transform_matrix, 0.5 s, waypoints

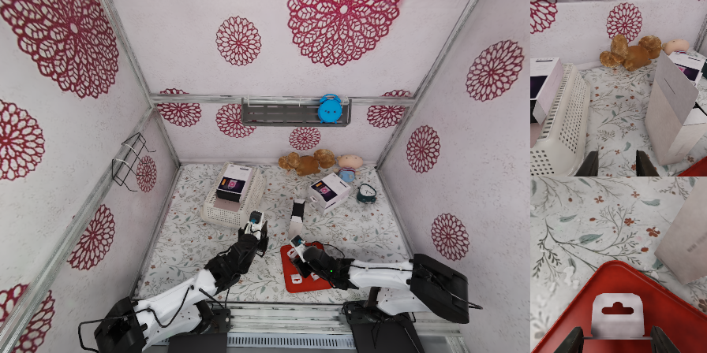R 201 -57 49, 55 44 -70, 62 -78 -1, 50. L 264 82 227, 89 -38 -27, -39 -92 0, 29. Camera -119 87 937, 65 -3 -76, -5 -100 0
right matrix: 0.555 0.620 0.554 0.201 0.433 -0.784 0.444 -0.057 0.710 -0.007 -0.704 0.049; gripper: 0.050
left matrix: 0.250 -0.392 0.885 0.264 -0.112 -0.920 -0.376 0.082 0.962 -0.005 -0.274 0.227; gripper: 0.029

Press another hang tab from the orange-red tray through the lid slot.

right matrix: 0.569 0.618 0.543 0.194 0.449 -0.786 0.424 -0.077 0.689 0.003 -0.725 0.127; gripper: 0.044
left matrix: 0.192 -0.351 0.917 0.256 -0.084 -0.936 -0.341 0.051 0.978 -0.012 -0.209 0.215; gripper: 0.039
